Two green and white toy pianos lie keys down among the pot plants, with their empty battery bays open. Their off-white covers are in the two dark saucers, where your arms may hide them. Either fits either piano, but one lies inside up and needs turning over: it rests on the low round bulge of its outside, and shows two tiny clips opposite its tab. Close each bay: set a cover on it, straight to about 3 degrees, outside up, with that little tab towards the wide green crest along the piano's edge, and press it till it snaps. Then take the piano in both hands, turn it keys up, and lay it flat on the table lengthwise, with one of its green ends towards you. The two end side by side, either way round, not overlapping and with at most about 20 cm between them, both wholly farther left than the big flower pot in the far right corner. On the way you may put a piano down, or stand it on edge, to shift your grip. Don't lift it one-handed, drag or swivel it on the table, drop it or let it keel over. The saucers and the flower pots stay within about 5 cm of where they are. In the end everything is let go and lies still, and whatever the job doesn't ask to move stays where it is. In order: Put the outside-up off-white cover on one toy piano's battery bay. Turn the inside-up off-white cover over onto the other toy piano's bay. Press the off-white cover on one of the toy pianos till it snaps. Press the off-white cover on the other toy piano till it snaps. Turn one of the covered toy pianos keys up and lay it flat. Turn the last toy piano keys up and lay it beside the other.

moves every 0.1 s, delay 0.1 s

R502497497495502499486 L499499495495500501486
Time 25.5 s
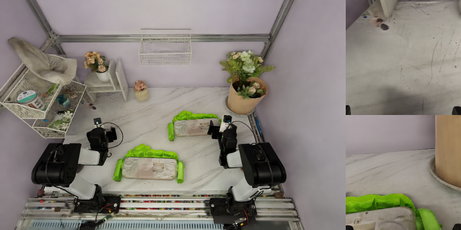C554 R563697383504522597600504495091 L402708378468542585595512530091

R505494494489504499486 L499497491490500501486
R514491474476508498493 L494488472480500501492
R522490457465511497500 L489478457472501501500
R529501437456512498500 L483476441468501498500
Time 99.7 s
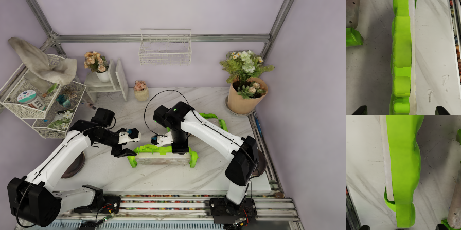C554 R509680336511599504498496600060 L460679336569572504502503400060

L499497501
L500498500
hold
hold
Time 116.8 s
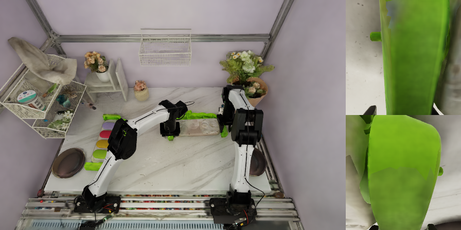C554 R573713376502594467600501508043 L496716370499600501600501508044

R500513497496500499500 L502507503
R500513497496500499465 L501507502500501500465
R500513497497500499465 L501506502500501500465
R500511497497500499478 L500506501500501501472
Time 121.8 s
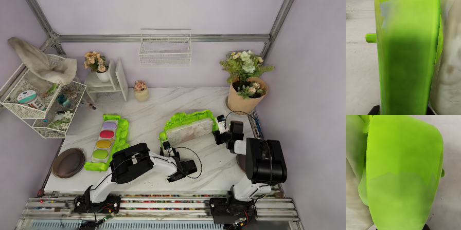C554 R561717379474565571594500535031 L488719356467529590594499535037

R498504495 L495501495495499499490
R498504495 L495501495495499500490
R498504495 L495501496495499500490
R498504495 L496501496495500500490
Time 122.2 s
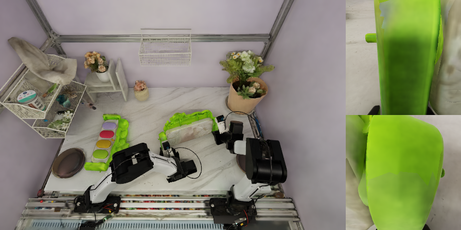C554 R561718379473565571593500536031 L488719356467530590594499535037

R498504495 L497501497496500500490
R499503496 L497501497497500500490
R499503496 L498501498
R499503496 L498501498
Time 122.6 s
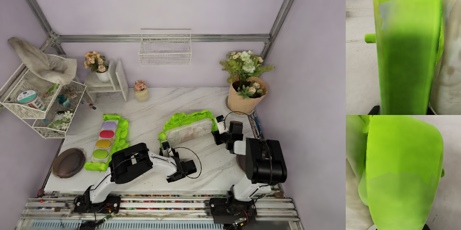C554 R560718379473565571593500536031 L488719355467531589594499535037

R499503496 L498501498
R499503496 L498501498
R500503496 L498501499
R500503496 L498501499
R500503496 L498501499
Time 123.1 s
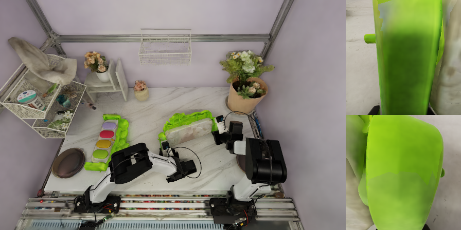C554 R560718379473565571593500536031 L487719355467533589594499535037

R500503496 L498501499
R500503496 L498501499
R500503496 L498501499
R500503496 L498501499
R500503496 L498501499
R500503496 L498501499
R500503496
R501502498499500500490 L499501499499500500514
R501501500 L499500500500500500507
L500500499500500500508
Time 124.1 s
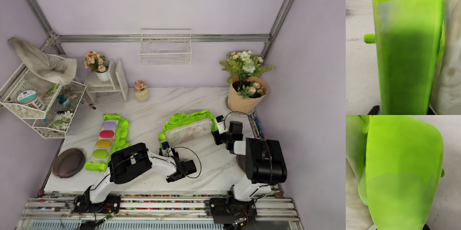C554 R560718379472565571593500536031 L487720354467534588594501535042

L505492503504500498500
R502499501501501500490 L505491502504500498500
R501498502 L506491501504500499500
R501494505504500500490 L508486493504500499500
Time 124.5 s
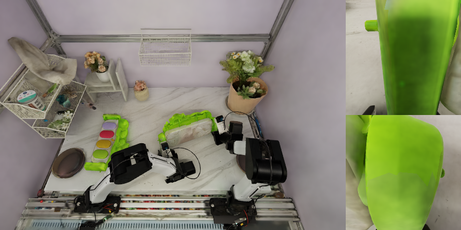C554 R560718379472565571593500537031 L486721353467537587594501535045

R501490508508500501490 L511482486504500499500
R502488509512501502490 L513478481505500499500
R504485512516502503490 L516475480507500498500
R505486511518503504490 L516477480505499498500
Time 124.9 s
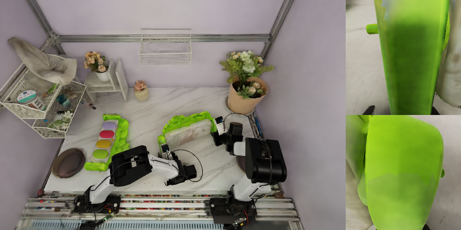C554 R559718378469561573592500539031 L487719346466539585593504535045

R506486510520503504490 L513480480501498498500
R506487509520503505490 L513487477488497497500
R506487509519503504490 L515493473476498496500
R506488508518503504490 L521484477470504487516
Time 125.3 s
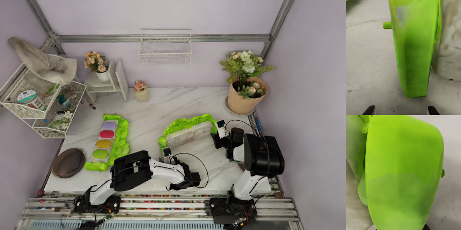C554 R559719377466551579592500539031 L488717339462547580592509538045

R506490507516503504490 L527470482467509477516
R505492506514503503490 L528453492471519469508
R505494505512503503490 L528447502475527464500
R505498503508503503490 L524448511484536463500
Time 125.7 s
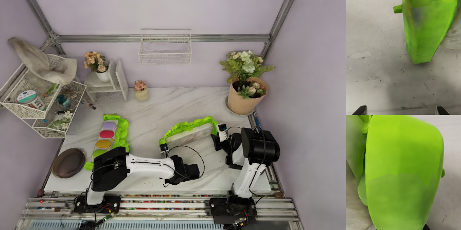C554 R559721377464540584592500539031 L488710331477579557595506530060

R505502501505503502490 L526447517493542462500
R505501502502503502490 L528444522506547462500
R505500502501503501490 L529439526517549461500
R505499502500503501509 L530435531528548462500
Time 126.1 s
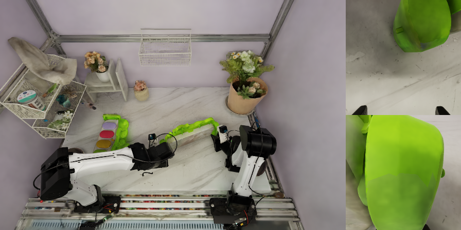C554 R559721377464535586592499539031 L483700331526589539597474495060

R505500502499503501500 L529430534537546463500
R505500502499503500514 L528428537546543465500
R506500502499504500512 L524426538552540466500
R505495504502503500506 L521426539557535469500
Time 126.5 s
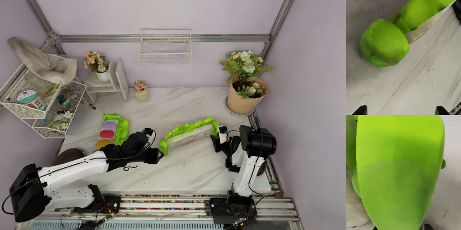C554 R559722376463537585592501539043 L482694337563569536577455454060

R506494506502504499500 L519424539561532471500
R508489499502503499500 L519424538565528474500
R511484492503503499500 L517427538567525476500
R511484483498503502500 L517438540565518479500
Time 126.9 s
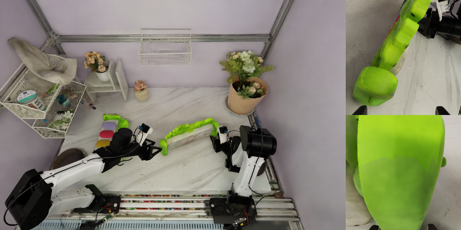C554 R561722375466539586593502536043 L483689345584542535550465421060

R506485478494502505500 L516447542562512481500
R501483476486505512518 L520462535550508485500
R499483474479510519518 L522473529539505488500
R497473473473515523509 L517466522532502489500
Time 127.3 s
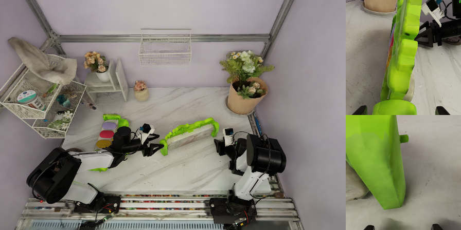C554 R565719368471546584596511527056 L486693351591527532538483409060

R496468472468519525500 L511459520528499489500
R493462475464523525500 L508451518526498489500
R490462476462525524500 L507454517523497490500
R484466475459526522500 L506459516521497491500
